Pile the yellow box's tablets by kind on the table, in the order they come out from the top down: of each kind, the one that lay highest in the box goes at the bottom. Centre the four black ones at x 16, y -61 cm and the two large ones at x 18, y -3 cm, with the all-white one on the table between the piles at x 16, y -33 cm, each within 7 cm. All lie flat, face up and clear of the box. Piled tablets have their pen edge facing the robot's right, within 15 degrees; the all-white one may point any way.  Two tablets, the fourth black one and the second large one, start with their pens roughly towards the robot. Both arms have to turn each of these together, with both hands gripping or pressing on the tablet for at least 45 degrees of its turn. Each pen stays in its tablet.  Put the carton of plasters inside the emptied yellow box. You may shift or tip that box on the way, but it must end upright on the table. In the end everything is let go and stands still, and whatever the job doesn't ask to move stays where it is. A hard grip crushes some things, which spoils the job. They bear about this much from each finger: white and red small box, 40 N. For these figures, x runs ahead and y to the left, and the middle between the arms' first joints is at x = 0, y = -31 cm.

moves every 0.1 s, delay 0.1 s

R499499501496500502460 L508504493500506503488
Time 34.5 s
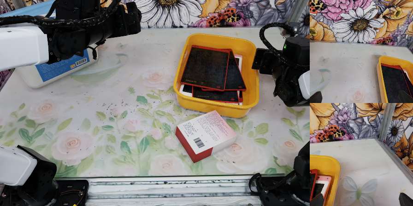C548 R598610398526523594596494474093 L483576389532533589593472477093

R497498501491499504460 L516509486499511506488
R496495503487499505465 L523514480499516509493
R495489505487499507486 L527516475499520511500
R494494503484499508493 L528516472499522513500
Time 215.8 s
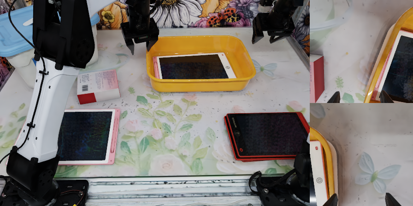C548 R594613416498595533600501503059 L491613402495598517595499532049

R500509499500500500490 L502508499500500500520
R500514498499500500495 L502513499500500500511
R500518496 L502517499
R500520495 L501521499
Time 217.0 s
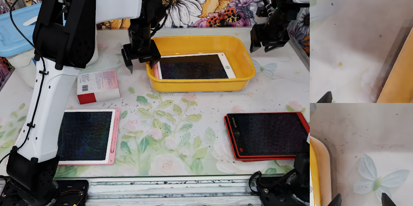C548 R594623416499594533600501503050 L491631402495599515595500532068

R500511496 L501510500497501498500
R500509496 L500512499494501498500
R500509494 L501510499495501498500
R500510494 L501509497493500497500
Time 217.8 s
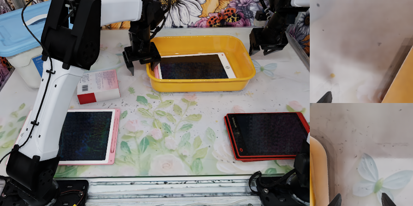C548 R594625415498595532600501503050 L491636403498600509595499532068

L501506493493501498500
L500506494494501498500
L499504493495500499500
L498502493496500499500
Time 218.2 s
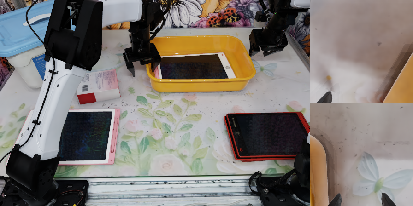C548 R594626415498595532600501503050 L492637403500600505595499531069

L498502494496500500500
L498502494497500500500
L498502495
L498502496
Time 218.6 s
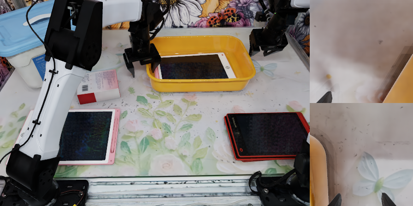C548 R594626415498595532600501503050 L492637403500600504595499532069

L498502497
L498502497
L498502497
L498502498
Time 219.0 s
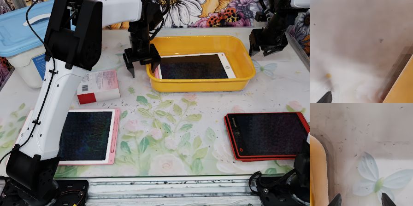C548 R594626415498595532600501503050 L492637402501600503595498531069

L498502498
L498502498
L498502498
L498501498
L498501499
L498500499
L498500499
L498500499
L498500499
L498500499
L498500499
L498500499
L498500499
L498500499
L498500499
L501501499
L504502499
L506503499
L509504500
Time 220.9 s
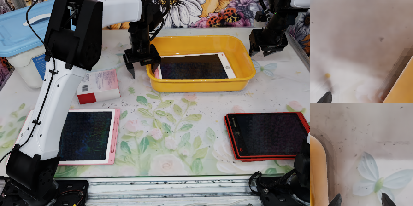C548 R594626415498595532600501503050 L492637402500600503595499531069

L512504500
L515504501
L519504502
L523505502
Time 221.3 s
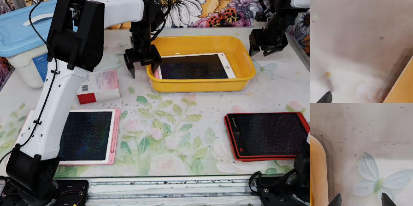C548 R594626415498595532600501503050 L492637402497600502595502531069

L527505502500500497500
L530505502500500496500
L529505502501500495500
L528504502501500494500
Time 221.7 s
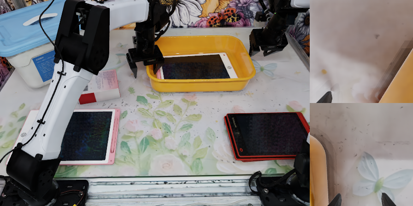C548 R594626415498595532600501503050 L494637402494600501595506532069

R500498500 L523502502503500493500
R500496500 L520500503504500493500
R500492500 L514496503508500494500
R500488500 L508492503511501496500
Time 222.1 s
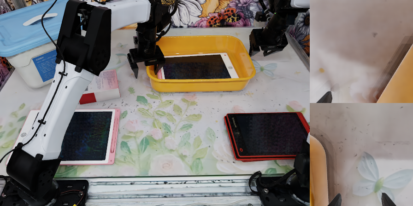C548 R594626414498595532600501503050 L494638401494600502595505532069

R500483501 L504483503513501497500
R500479502 L501475505513501498500
R500477502 L502461509512500498500
R500478500 L506448512511501497500
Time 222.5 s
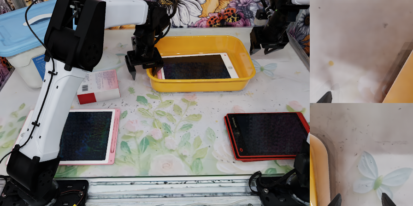C548 R594623415498595531600501503050 L491636398491599507595506532069

R500481500 L509448513511501495500
R500479500 L517440515513502494500
R500476500 L525436516514503493500
R500476500 L526441517514504493500
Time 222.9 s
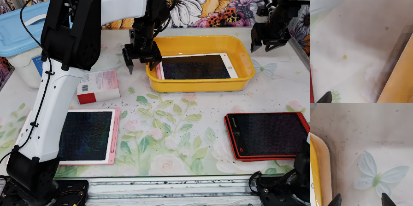C548 R594620415498595531600501503050 L490627400488599511594508532069

R500477500 L538450518516506494500
R500479499 L544466514516508495500
R500480500 L549473516516509496500
R500482500 L540483514513507495500
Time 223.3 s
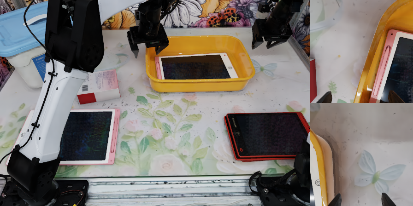C548 R594617415498595530600501502050 L498615403490597524596504527069

R500484501 L536489517512506495500
R500486500 L532491517512506495500
R500487501 L534490520513506494500
R500487501503500500500 L535489519513506494500
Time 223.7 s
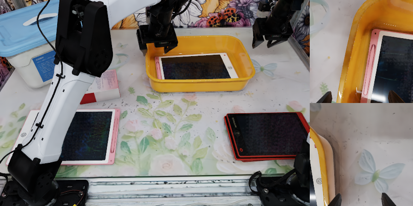C548 R594616414498595530600501502050 L502616404487595528597506523069

R500487502503500500500 L537487518513506492500
R500487502503500500500 L536486518513505492500
R500488502503500500500 L533486518512505492500
R500491501 L532486518512505492500
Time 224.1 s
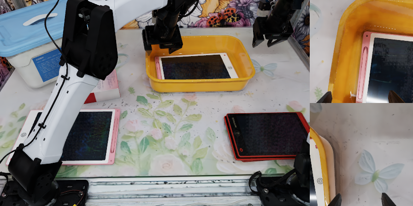C548 R594615415498595531600501502050 L507616406487593533598507520069

R500494500 L532487517511505492500
R500498500 L531486515511504491500
L529486514510504491500
L526486512509503491500
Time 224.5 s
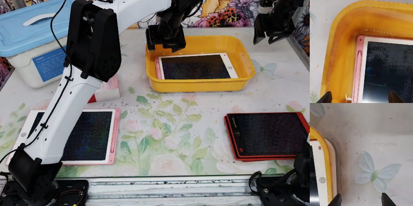C548 R594613415498595532600501502050 L509616407487592537598506518069

L524487512508503491500
L523487511508503491500
L523488511507503491500
L521488510506503492500
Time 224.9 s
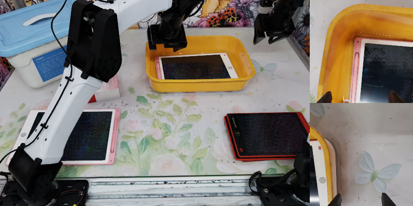C548 R594613415498595532600501502050 L511616408489591539598504517069

L517489508505502493500
L512493506503501494500
L506500502501501497500
L502502500
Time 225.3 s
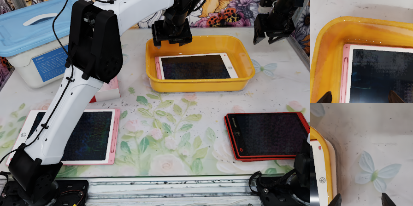C548 R594613415498595532600501502050 L515612410495590544599498515069

L500503499
L498502498
L498502498
L498500498
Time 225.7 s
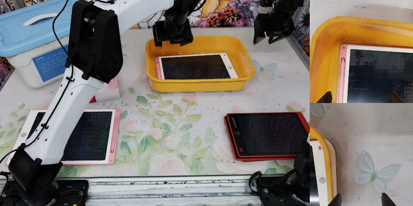C548 R594613415498595532600501502050 L515613410496590544599497515069

L498499499
L498499499
L499497499
L499496500
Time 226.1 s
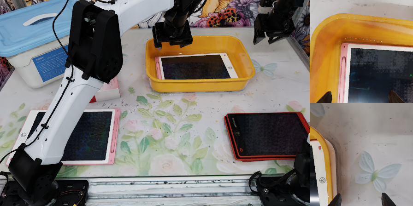C548 R594613415498595532600501502050 L515614410495590543599498515069

L500495500
L500495500
L500496500
L500495500
L500495500
L500495500
L500496500
R499505500 L498499500499500499524
R497509500 L497503500498500499524
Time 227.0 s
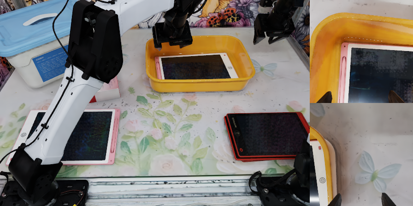C548 R594613415498595533600501502050 L515614410495590543599498515079

R496511500 L496510500497500499513
R496513499 L496517499497500499500
R495511499 L496527499
R496510500 L498531502
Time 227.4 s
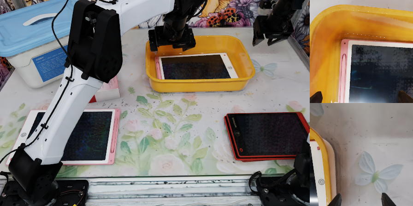C548 R593615415498594533600501502050 L514620408494592539599501515092

R497508500 L500520506501500497500
R497509500 L503516509503500496500
R497511499 L503513510503500496500
R497513498 L501515507502500497500
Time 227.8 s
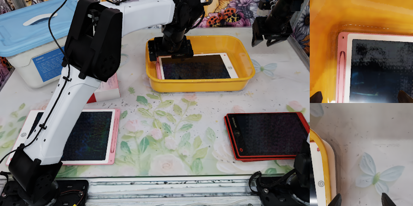C548 R593616415498594533600501502050 L514628408494592539599500514092

R497515498 L500515506502500497500
R497517499 L500514506502499497500
R497517499 L499511506
R497516500 L500506507502499497500
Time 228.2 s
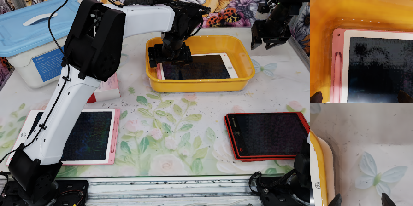C548 R593619415498594533600501502050 L514633407494592539599500514092

R497515500 L500507506
R497515500 L498507505
R497516499 L498509504
R497517499 L498509504
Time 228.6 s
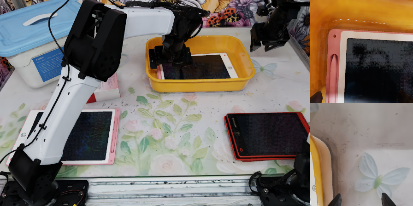C548 R593621415498594534600501502050 L515634408495591540599499514092

R497516499 L497508503
R497514499 L497508503
R497513499 L497506502
R497513498 L497505503
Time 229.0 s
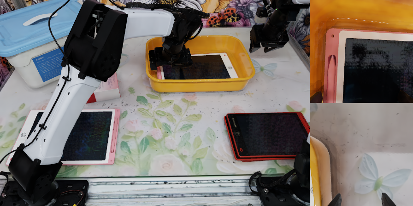C548 R593622415498594535600501502050 L515635408496591541599498514092

R497513497 L496505503
R497513497 L496505502
R497512497 L496505502
R498509498 L496504501
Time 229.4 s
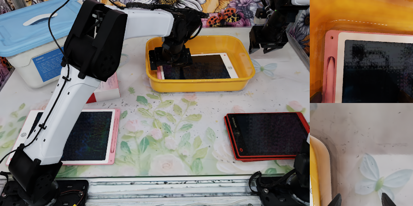C548 R593624415498594534600501502050 L515636409497591542599497514092

R500505499 L497504499
L497504498
L497504498
L497504498
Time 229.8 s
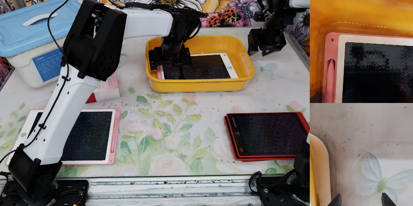C548 R592625415498595532600501503050 L515636410497591542599496514092

L497504498
L497503498
L498503498
L498503498
L499503499
L498503499
L499503499
L499503499
L498502499
L499502499
L499502499
L499502499
L499502499
L499502499
L499502499
L499502499
L502501500499499498500
L506501501500497495500
L510500501500496493500
L513500502501497492500
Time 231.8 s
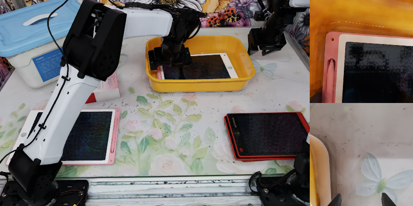C548 R592625415498595533600501503050 L515636409498591541599495516092

L517499502501498492500
L521499503502499491500
L524499502502500491500
L528499502503501490500
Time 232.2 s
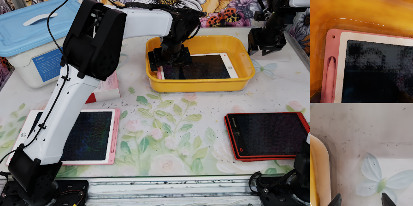C548 R592625415498595532600501503050 L515636409499592540598493519092

L529498503503501489500
L529497504503501489500
L529495504504502489500
L529492505504502488500
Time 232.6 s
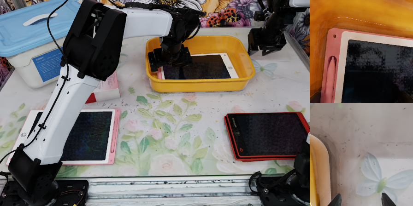C548 R592625415498595532600501503050 L515636409499592540598492521092

L530488505504502486500
L530483506505502485500
L530476507506503482500
L530469507507503479500
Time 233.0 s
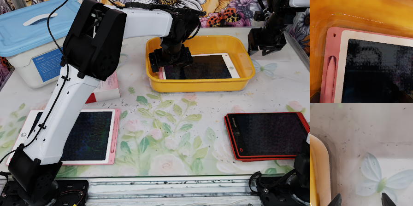C548 R592625415498595532600501503050 L516636409501592539597490521092

L531462505507504474500
L532456504507504471500
L531450503505506469500
L528446505503506468500
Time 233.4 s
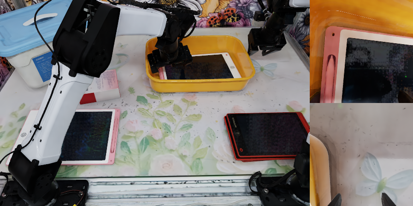C548 R592625415498595532600501503050 L517634407514591538596477519092

L526442507503508467500
L527438507503509465500
L526441506503511465500
L524448504502512466500
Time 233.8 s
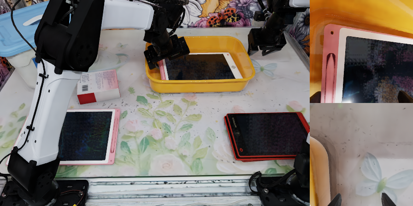C548 R592625415498595532600501503050 L517627407533588534590459517092

L524452504504513469500
L523454503505513470500
L523456504505513471500
L522458504506513471500
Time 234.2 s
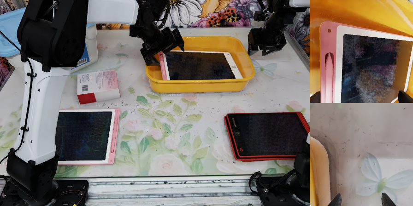C548 R592625415498595532600501503050 L517621407553580528580442515092

L522458504507513472500
L521459505508512472500
L520459505509510473500
L519459506509508473500
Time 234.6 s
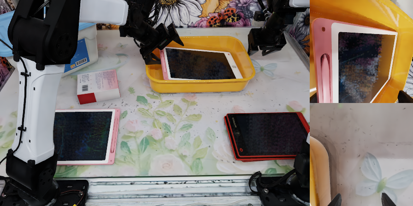C548 R592625415498595532600501503050 L518618407569569522568428511092

L518459505509507473500
L516459504509506474500
L513464503508505476500
L510469501506504479500
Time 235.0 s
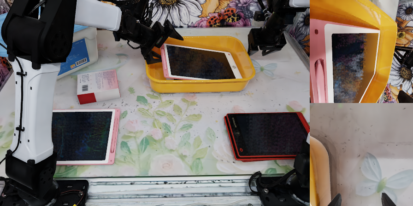C548 R592625415498595532600501503050 L519614408581555522554416509092

L510473501506504484500
L510476500506504489500
L510478500506503492500
L510479499506503493500
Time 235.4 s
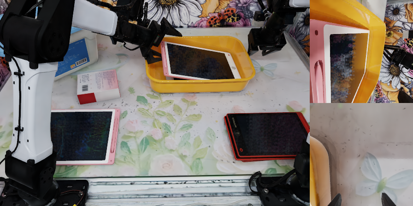C548 R592625415498595532600501503050 L518612408585548522547412509092

L510480499506503493500
L510480499506503494500
L510480499506503494500
L508481500506503495500
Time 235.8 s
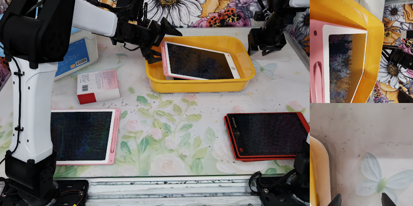C548 R592625415498595532600501503050 L519612409586546522545411509092

L506482501506503496500
L505483501506502497500
L505485501505502498500
L504487502505501498500
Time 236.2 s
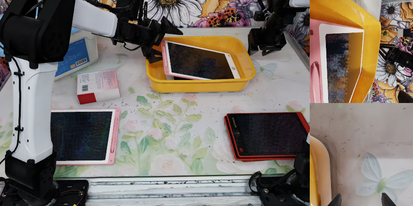C548 R592625415498595532600501503050 L520611408587544521543410508092

L503488502504501499500
L503490502504500499500
L502492502
L501495502
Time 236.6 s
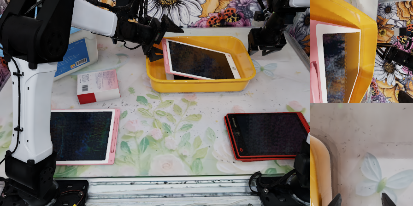C548 R592625415498595532600501503050 L520608408588542522542409505092

L500498502
L500500502
hold
hold
L499501502
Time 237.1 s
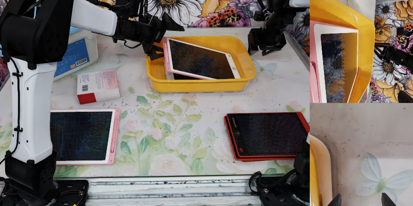C548 R592625415498595532600501503050 L521607408588541522541409504092

L499502501
L499502501
L499502501
L499502501
hold
R500500500500500500524 L499503500500500501460
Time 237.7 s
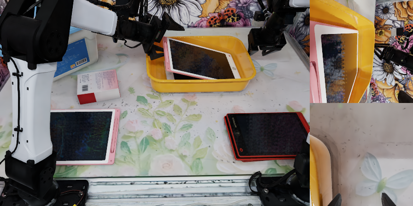C548 R592625415498595532600501503050 L521607409588541523542409504092

R500500500500500500524 L498505500500500500460
R498500499500499501513 L497506500499500500460
R494501499 L497508499499500500460
R494499499 L496511499498500500460
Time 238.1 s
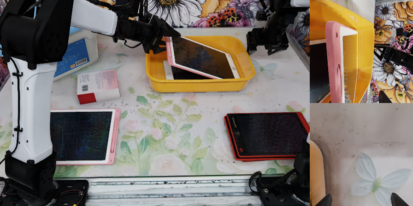C548 R594625415501595533600499501073 L521607409588541523542409503026

R495498499 L495512499498500501474
R497488499 L494515498497500501492
R499479499 L494516497497501500500
R502468494 L494518497496501500500
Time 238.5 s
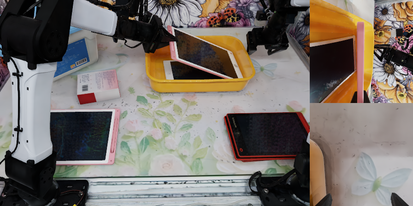C548 R594623415500595532600500501073 L520607409588541524542409502005

R506461488 L494518497496501500500
R508460474 L495517497497501500496
R509454466 L494518497497501499496
R511451461 L494518497496501499497
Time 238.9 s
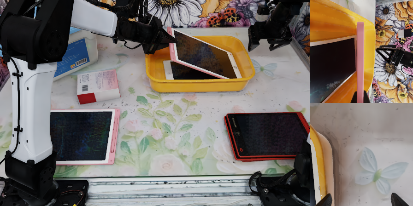C548 R593615411498595531600501503073 L520608409588541524542409501005

R510466469 L494518497496501499497
R508475466 L495517497496501500497
R508479464 L494518497496501500497
R508475457 L494519497496501500497
